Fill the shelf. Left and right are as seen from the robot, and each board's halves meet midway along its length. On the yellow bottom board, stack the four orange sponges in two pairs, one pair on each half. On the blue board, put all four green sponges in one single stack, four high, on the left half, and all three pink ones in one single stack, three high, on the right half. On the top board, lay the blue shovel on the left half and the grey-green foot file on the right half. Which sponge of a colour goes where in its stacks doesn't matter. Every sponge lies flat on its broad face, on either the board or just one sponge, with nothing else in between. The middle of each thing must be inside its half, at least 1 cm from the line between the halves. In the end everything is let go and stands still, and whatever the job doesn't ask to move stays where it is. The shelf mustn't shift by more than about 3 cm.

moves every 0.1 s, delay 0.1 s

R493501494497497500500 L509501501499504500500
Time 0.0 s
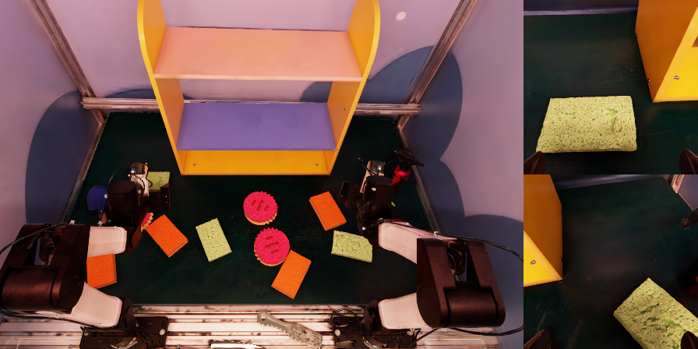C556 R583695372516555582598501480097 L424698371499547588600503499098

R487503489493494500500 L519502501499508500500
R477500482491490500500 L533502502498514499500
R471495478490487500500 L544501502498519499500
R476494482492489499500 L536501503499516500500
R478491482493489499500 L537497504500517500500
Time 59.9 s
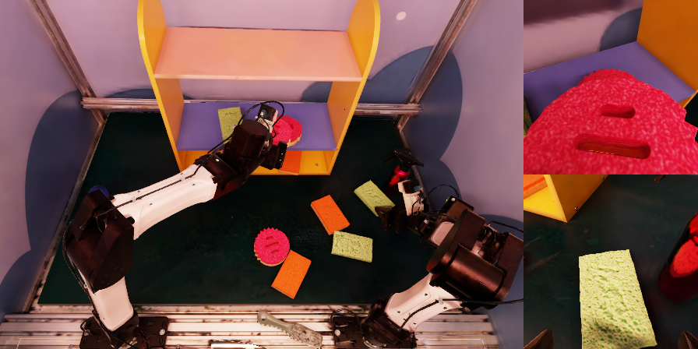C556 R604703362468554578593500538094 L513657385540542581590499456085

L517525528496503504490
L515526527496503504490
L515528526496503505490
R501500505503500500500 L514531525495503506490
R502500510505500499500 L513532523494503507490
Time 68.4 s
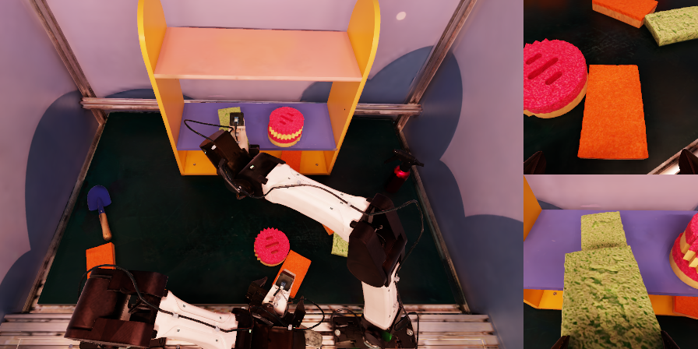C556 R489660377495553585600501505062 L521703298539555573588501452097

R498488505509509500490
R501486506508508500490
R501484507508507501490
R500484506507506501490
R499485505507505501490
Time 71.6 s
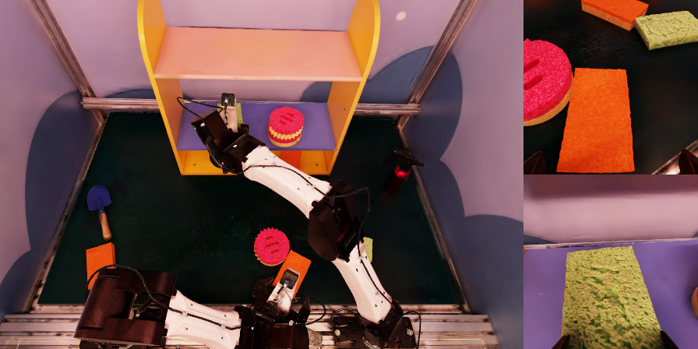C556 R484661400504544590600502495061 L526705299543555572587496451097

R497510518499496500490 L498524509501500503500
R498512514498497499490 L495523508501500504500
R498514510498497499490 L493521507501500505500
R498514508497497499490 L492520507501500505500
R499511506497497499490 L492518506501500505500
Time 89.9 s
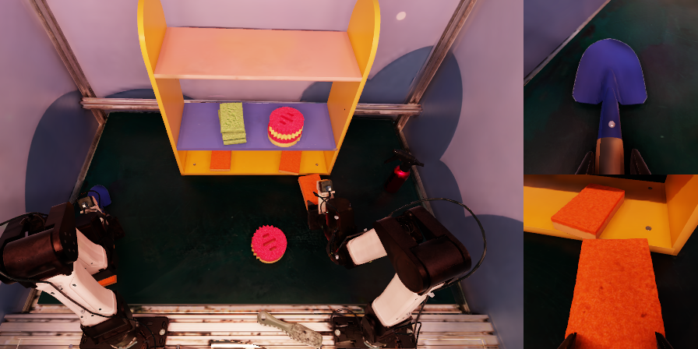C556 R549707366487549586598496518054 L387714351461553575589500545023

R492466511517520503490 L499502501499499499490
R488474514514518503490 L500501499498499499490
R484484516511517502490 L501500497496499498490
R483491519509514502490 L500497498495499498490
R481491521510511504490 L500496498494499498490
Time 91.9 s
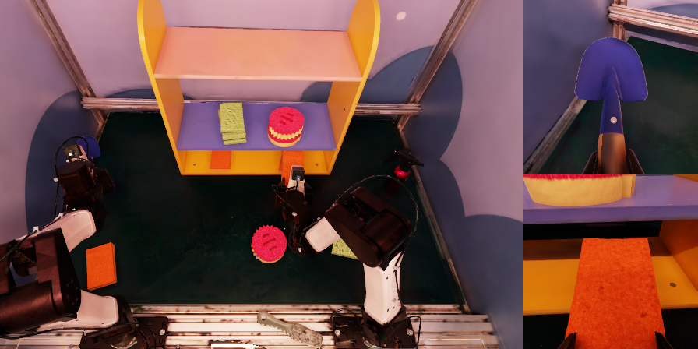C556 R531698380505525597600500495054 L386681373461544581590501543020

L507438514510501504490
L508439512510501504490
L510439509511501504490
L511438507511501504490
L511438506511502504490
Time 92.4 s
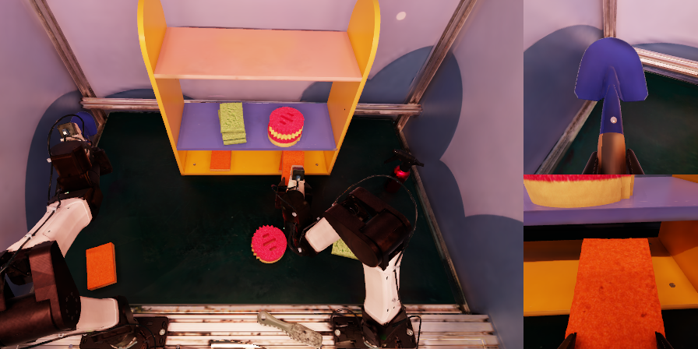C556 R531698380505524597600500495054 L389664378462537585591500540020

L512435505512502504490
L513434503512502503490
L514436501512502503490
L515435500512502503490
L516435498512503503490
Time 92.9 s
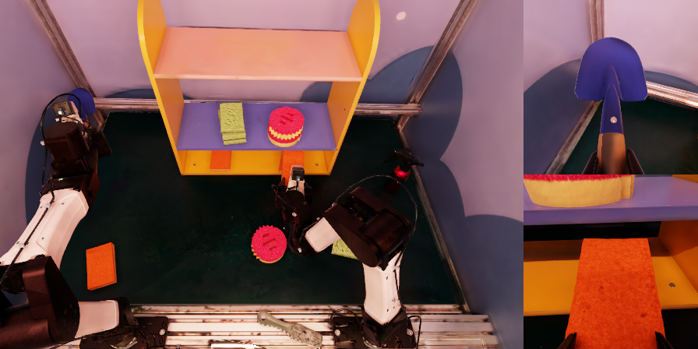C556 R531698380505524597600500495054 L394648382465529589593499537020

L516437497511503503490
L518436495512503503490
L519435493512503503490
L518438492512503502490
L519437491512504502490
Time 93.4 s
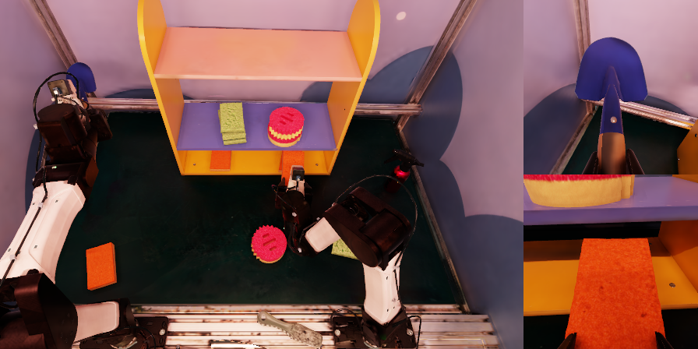C556 R531698380505524597600500495054 L400631383469521593595498532020

L520437490512504502490
L519441489511504502490
L521440487512505502490
L521439486512505501490
L521443486511505501490
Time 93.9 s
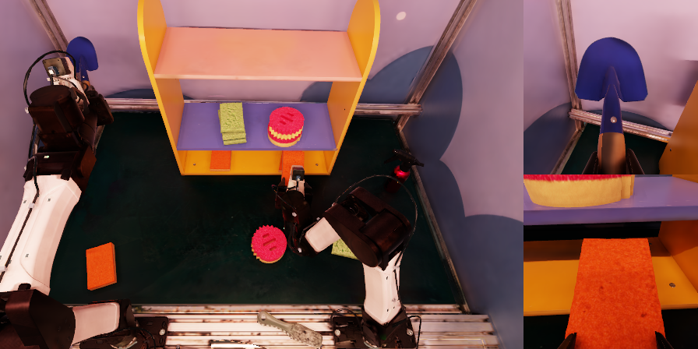C556 R531698380505524597600500495054 L408616383475515596596497526020

L523442484511506501490
L525444483511507501490
L523450483510506501490
L526449481510508501490
L529449479509509501490
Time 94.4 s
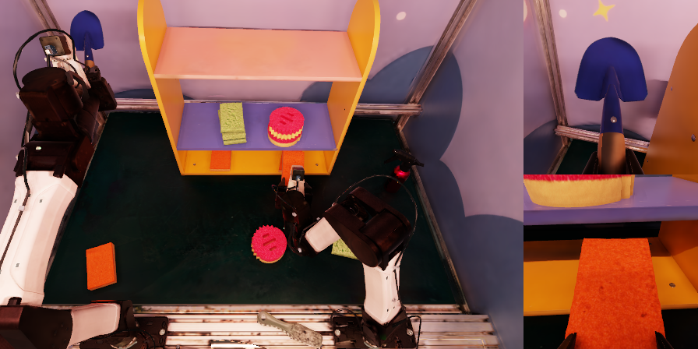C556 R531698380505524597600500495054 L416603382482508598598496518020

L527451479509509501490
L531452477509511501490
L533456476508512501490
L534460476507513502490
L538461475506515502490
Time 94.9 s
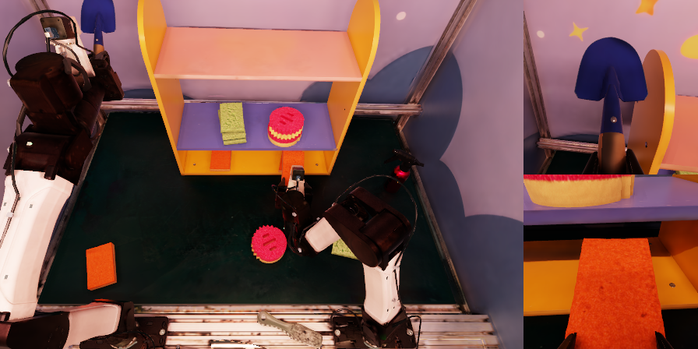C556 R531698380505524597600500495054 L427591378493504600600495507020

L540464474505516502490
L543466473505518502490
L545476483502519503490
L546486493499519505490
L539492499499516505490
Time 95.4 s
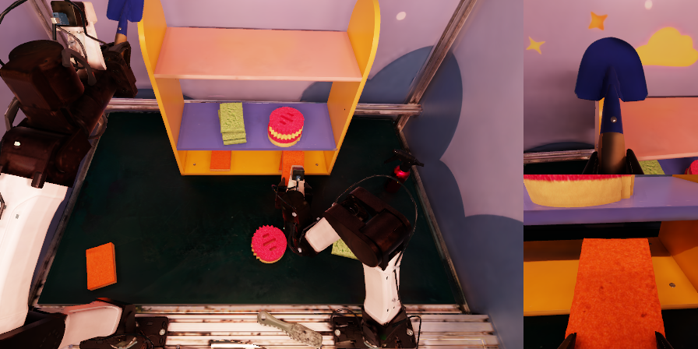C556 R531698380505524597600500495054 L443582372513503599599495487020

L535504508496513506490
L530510514495511506490
L525505513497509505490
L522508515497509505490
L520509515498508504490
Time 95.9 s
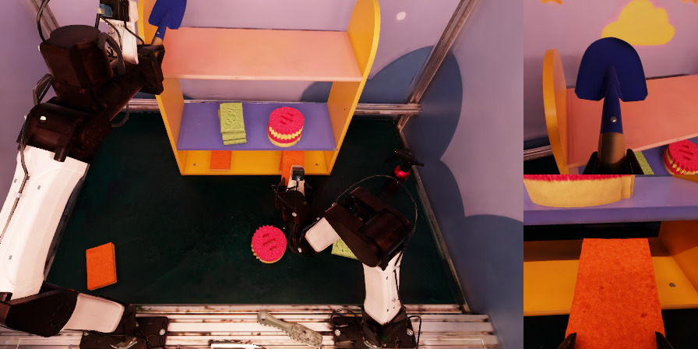C556 R531698380505524597600500495054 L455589380526516595597497474020

L518506515499508504490
L516504514500507503490
L513500511501506503490
L511495507502505502490
L509491505504504502490
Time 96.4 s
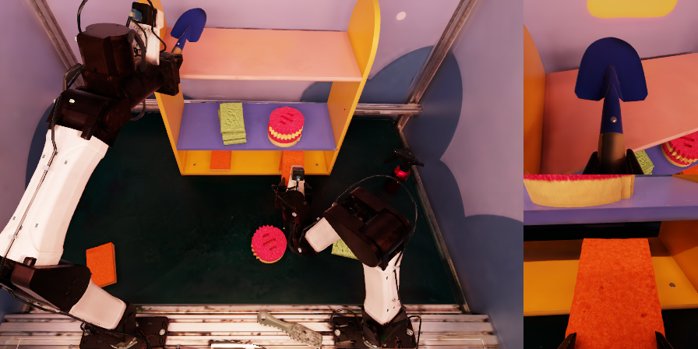C556 R531698380505524597600500495054 L460599388530526592595498470020

L508489503504504501490
L506487500505504501490
L506485500506504501490
L505485500506503501490
L505485502506503501490
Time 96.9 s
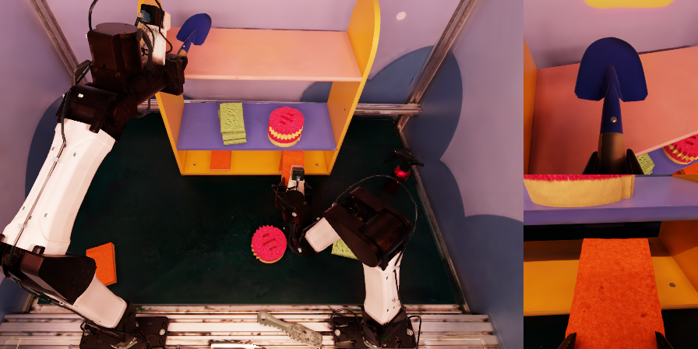C556 R531698380505524597600500495055 L461602391531529591595498469020

L505486504506503501490
L505486504506503501490
L504485501506503501490
L504482499507502500490
L503479497507502500490
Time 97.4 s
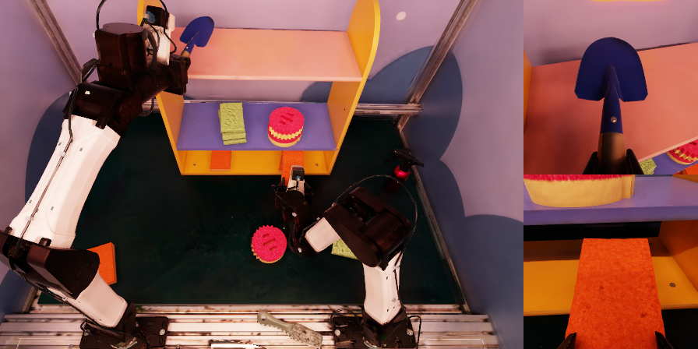C556 R531698380505524597600500495055 L462604393531531590595498468020

L502479496508502500490
L502479496508502500490
L503480496507502500490
L502480497507502500490
L502481497507502500490
L502484497506502499490
L502489497504501499490
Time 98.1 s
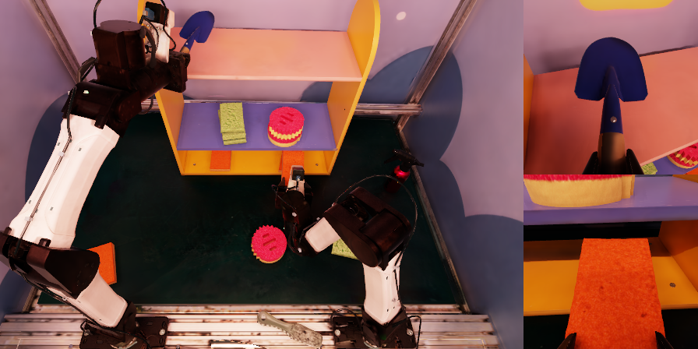C556 R531698380505524597600500495055 L462602393532528591594500467020

L501493496
L500495496
L499497496
L498499497
L499501499
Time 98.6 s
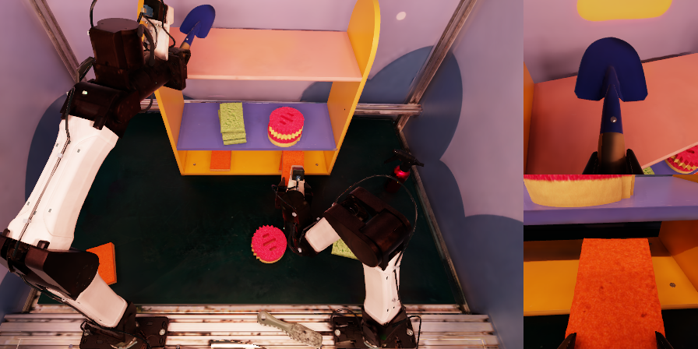C556 R531698380505524597600500495055 L463599393533525591594500466020

L500504501
L500506502
L500506502
L500506502
L500506502
L500506502
R499502506499499500490 L502507507497500501490
R498504513498499499490 L504508511497500501490
R498506524497498498490 L507510518497500501490
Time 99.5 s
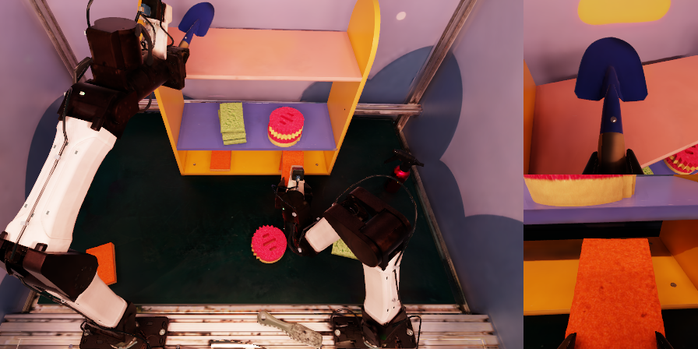C556 R530699380504525597600500496055 L463598392533524591594500466020

R497504534497498498490 L510512524496501501490
R501501540 L511512526496501501490
R503500541 L512511526496501501490
R503499537501500499490 L512511523496501501490
R503498533502501500490 L511510521496501501490
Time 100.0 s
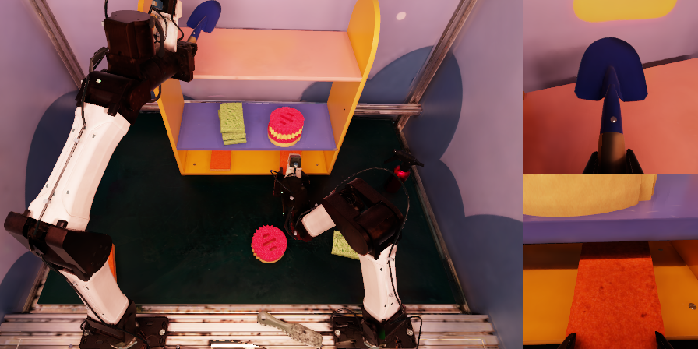C556 R530700392503526596600500497054 L466600401533525591594500466020

R503499525 L510507519498500501490
R503499520503501500490 L509505519
R504501515 L509504520501500500490
R504503512501501499490 L509503522503500499490
R503498510 L506509518
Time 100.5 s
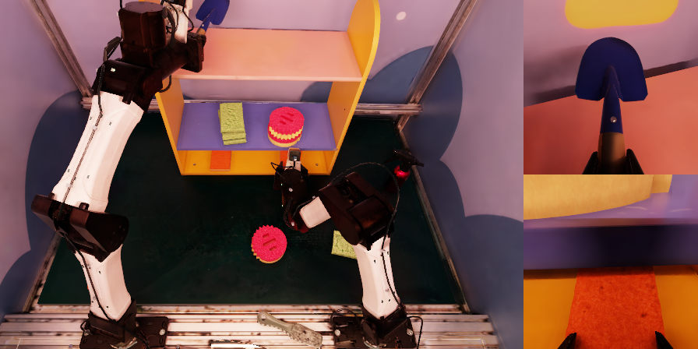C556 R530703399504527596600500496054 L470601409534525591594500465020

R503492509503501501490 L505509515
R503491509503501501490 L504511510500500500490
R503491508503501501490 L503516507498500501490
R503491508503501501540 L502513504
R503491508503501501540 L502510504
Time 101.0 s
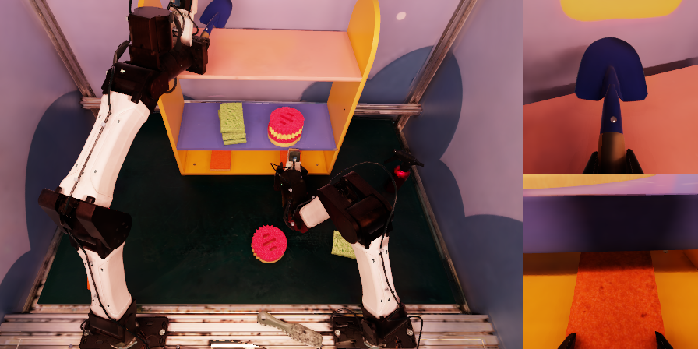C556 R530704399504527596600500496061 L471605412534525591594500465020

R503490500503502501525 L501503502
R501490490503502501500 L501497501
R502493478500502500500 L501497501501500500531
R506495468498504499500 L501497501501500500531
R496492461496503500500 L499496495501500500521
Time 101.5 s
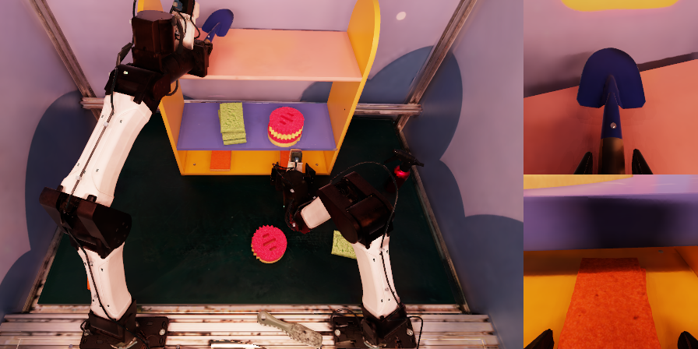C556 R532705397505527596600499495093 L471607413534527590594500465039

R487487459496503502500 L497496489
R486490464496503503500 L495497487
R486495462495502502500 L492494478499500501500
R489500460493503501500 L490489473499500501500
R491500463494502500500 L490489474
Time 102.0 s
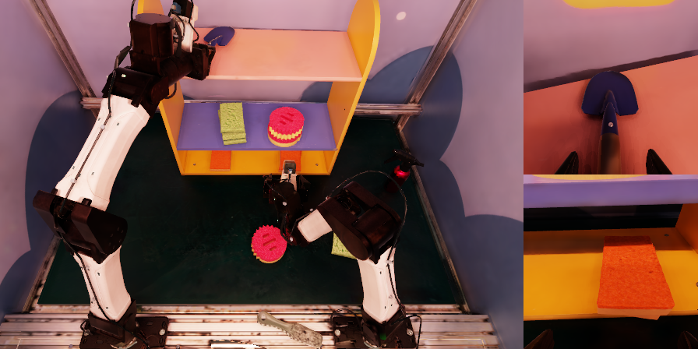C556 R525703384503532595600500497093 L470607410534527590594500465050

R490497461494502501505 L489488471
R491497459495502500505 L487491468
R495498464495503500500 L488498473497500501500
R496498461495502499500 L487500471497500501500
R499498459495503499500 L486502469496500501500
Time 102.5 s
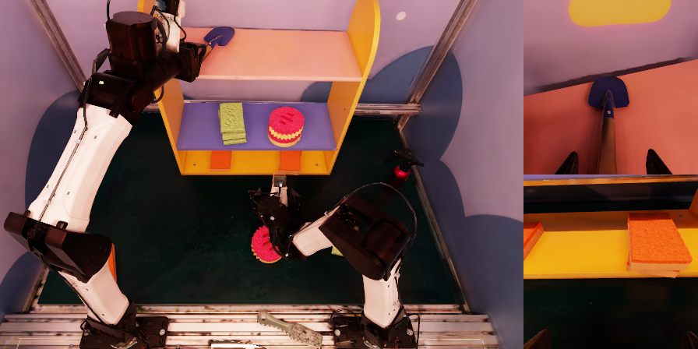C556 R517702371499538593600502500097 L467599399534523591594500465050

R502499463496503498500 L489504475496500501500
R502498461497502497500 L488503473497500501540
R504499459497502497500 L487507470496500501540
R507499465498503497500 L488510476496500502528
R507496463499502497500 L484511478496499502509
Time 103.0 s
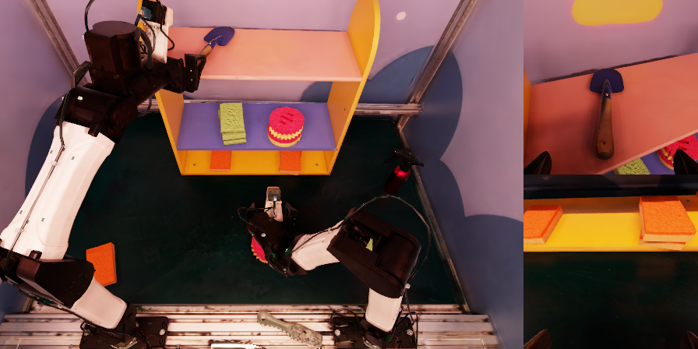C556 R512702357495542591600503504097 L464597388535523591593500464091

R509496461499503496500 L479517479495498503505
R511496454499501496500 L471528481493496504500
R511495452500501496500 L467532483492495505500
R517496455501501496500 L465534486492494505500
R520497458502502495500 L465537488491494505500
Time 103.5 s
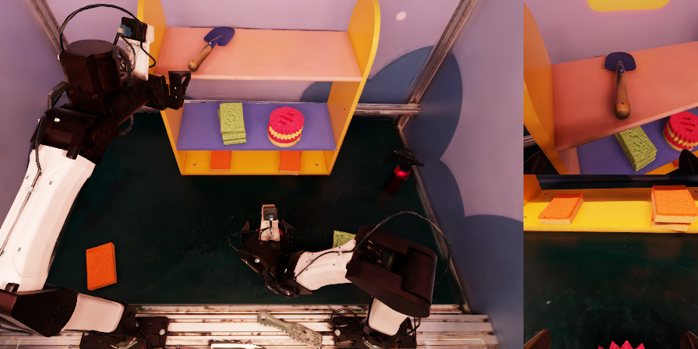C556 R509700341490543590600504509097 L454602380530526592595502469097

R521498471502503495500 L475531492492496504500
R522498474503503495500 L476531492492496504500
R522498473504502496500 L474534490491496504500
R521498475505501496500 L475533490491496504500
R518497476505501498500 L473533489491496503500
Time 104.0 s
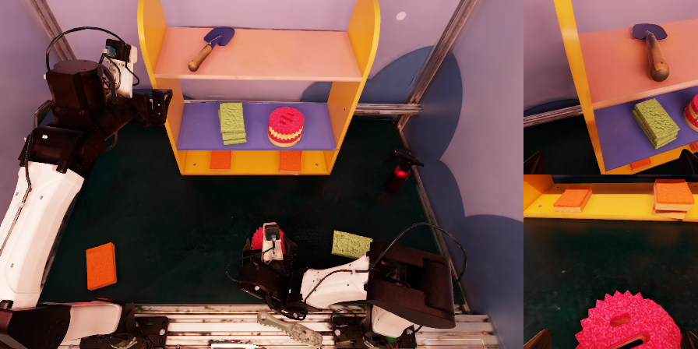C556 R510699329486543589599504513097 L443612377522533592597504476097

R516497478506501500500 L473536488491496503500
R515498480506500501500 L475536488490496503500
R517504485505500498500 L475537487490495503500
R518508490504501496500 L475537486490495503500
R515507493504501496500 L476538485490495502500
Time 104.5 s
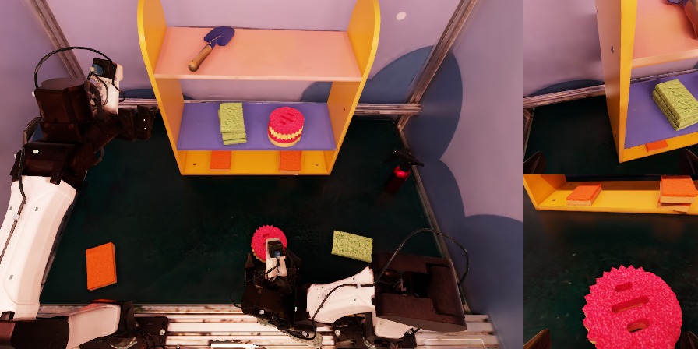C556 R511701321481541589598505518097 L433621373514540591598506483097

R514505495504501496500 L474538484490495502500
R514504498504502495500 L474539483490495502500
R514501499504502495500 L476538484490495502500
R513501499504502495500 L477539483490495501500
R513501499504502495500 L477540481489495501500
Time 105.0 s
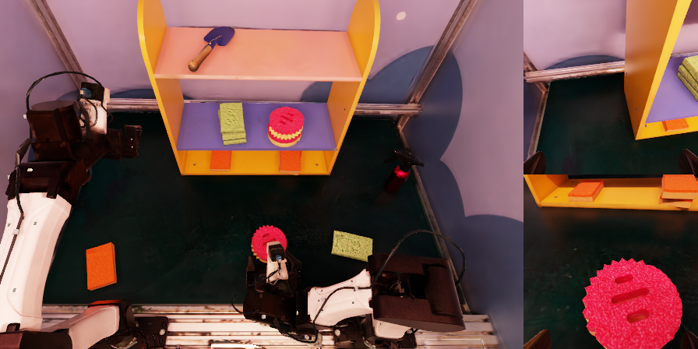C556 R511702320480541589598505519097 L422632368505547588599507491097

R513501499504502496500 L478538482490495501500
R512501500503502496500 L479539480490495500500
R509500500502502497500 L480541478489495500500
R505499500 L481539479489495500500
R503500500 L481540478489495499500
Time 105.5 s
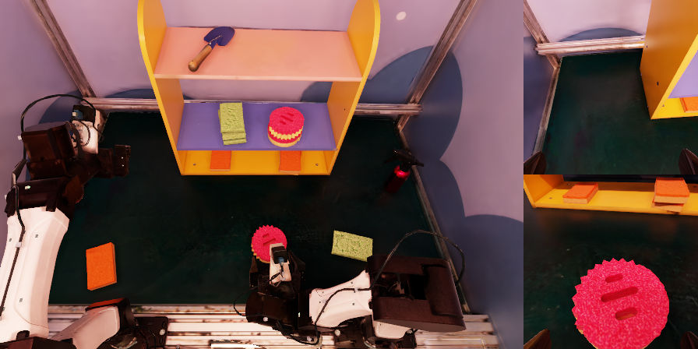C556 R514702319483538591598502518097 L413644362497554584600508498097

L481542476489495499500
L483542476489496498500
L485542475489496498500
L486542474489495498500
L488540475489496498500
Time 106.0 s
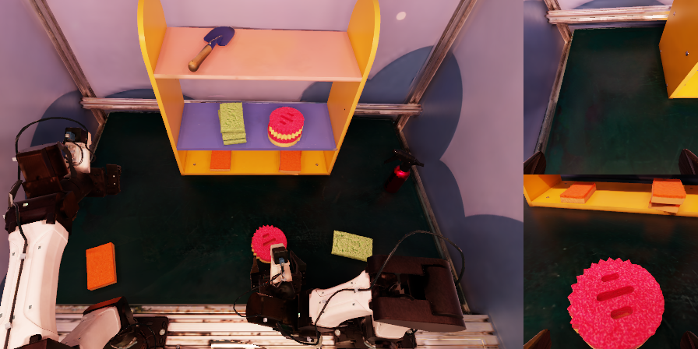C556 R514702319484538591598500517097 L405656354491561579600508506097

L488541473489495497500
L487542472489495497500
L490541472489495496500
L491541471490495496500
L493542470490495495500
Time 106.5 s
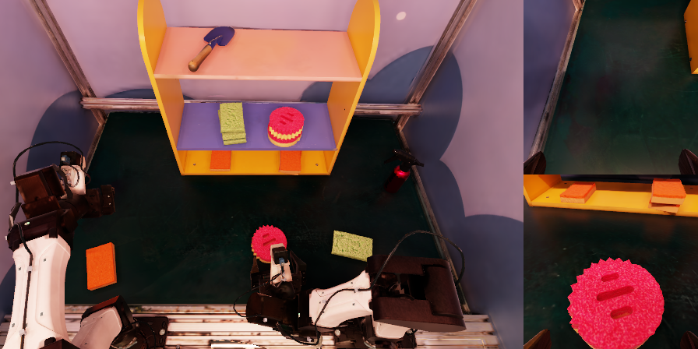C556 R515702319484538591598500517097 L399668345485567572599508513097

L494540471490496495500
L496541471490496495500
L497542470490496495500
L499540470490496495500
L500540469490495494500
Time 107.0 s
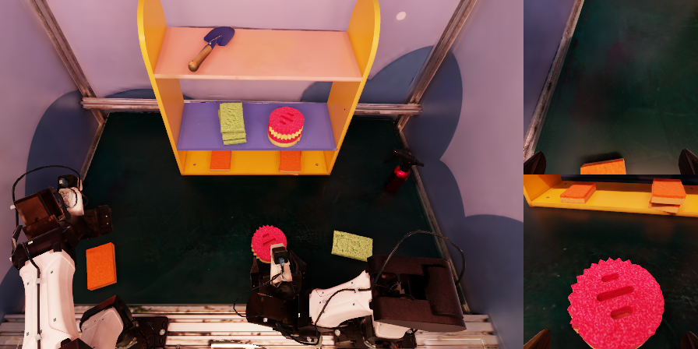C556 R514702319484538591598500517097 L395681335481573565598507521097

L501540469490495493500
L502539470490495493500
L504537472491496493500
L506533475492497493500
L507530477493497493500
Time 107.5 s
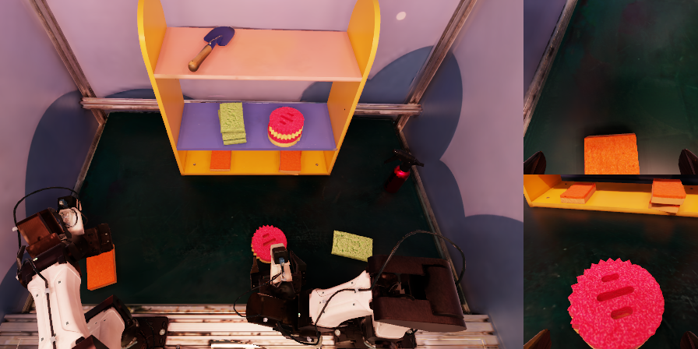C556 R514702319484538591598501517097 L393692326478578559596505528097

L508527480493498493500
L508523483494498494500
L508520485494498494500
L508519485495498494500
L507519485494498494500
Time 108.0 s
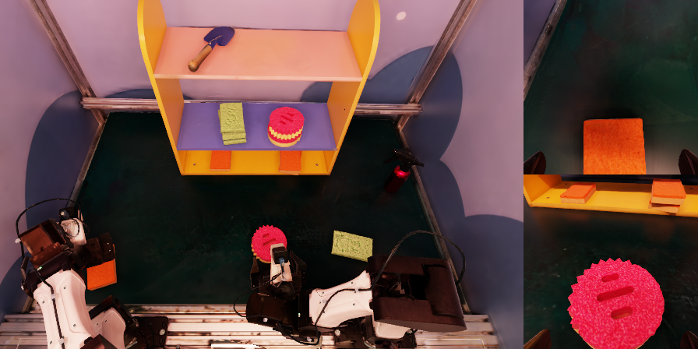C556 R514702319484538591598501517097 L394697322478580556595504531097

L507520484494498493500
L508520485494498493500
L509519486494499493500
L510517488495499494500
L509514490495500494500
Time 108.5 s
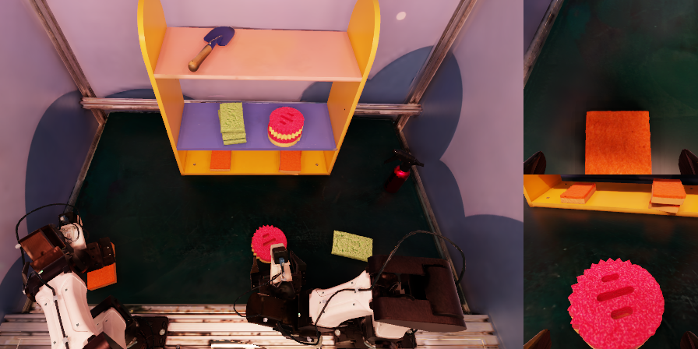C556 R514702319484538591598501517097 L393700320478581554594504534097

L509513490495500494500
L508513491495500494500
L508512491496500494500
L508511491496500495500
L508510492496500495500
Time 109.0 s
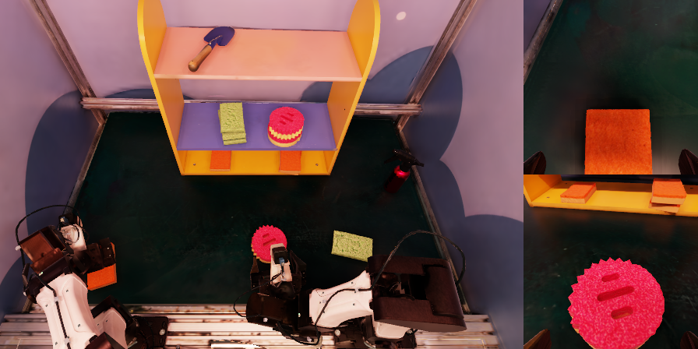C556 R514702319484538591598501517097 L393700319478582554594503534097

L507507495497500497500
L504504497
L502502498
hold
hold
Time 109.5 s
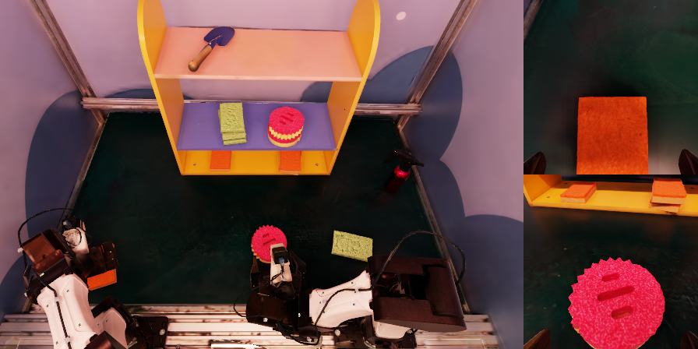C556 R514702319484538591598501517097 L395703317481584551594501534097

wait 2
L495501506501499501500
L490502511503499503500
L486504518505498504500
L482506523506498506500
L484510522505498505500
